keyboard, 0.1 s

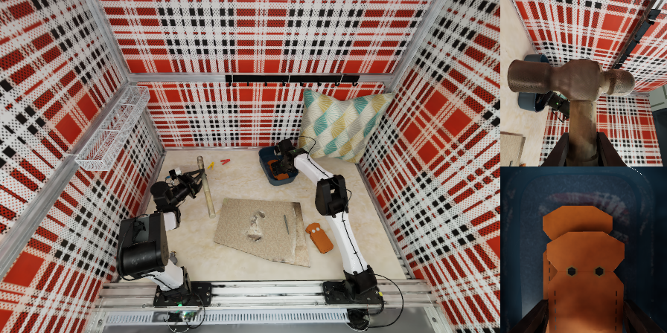R 171 859 698, -13 90 41, 95 0 31, 64. L -188 661 516, 64 -2 77, -7 -100 4, 21. Camera 884, 1 76 64, 100 -1 0

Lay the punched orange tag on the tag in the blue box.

R> x5 L> x21
